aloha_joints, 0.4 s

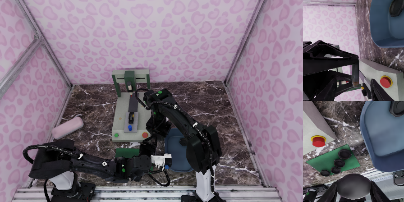R joints 38 110 103 -88 -8 58, 249 -77 160, -17 5 -98, -34 -94 1, 49. L joints -78 98 45 31 -58 72, 221 -63 161, 92 -31 -22, -20 8 -98, 55. Camera -123 -116 898, 62 10 -78, 12 -99 -3
[-1.364, 1.711, 0.787, 0.547, -1.018, 1.264, 0.59, 0.662, 1.921, 1.795, -1.542, -0.136, 1.016, 0.52]

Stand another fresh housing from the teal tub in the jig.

[-1.331, 1.756, 0.807, 0.600, -0.957, 1.306, 0.60, 0.662, 1.921, 1.795, -1.542, -0.136, 1.016, 0.40]
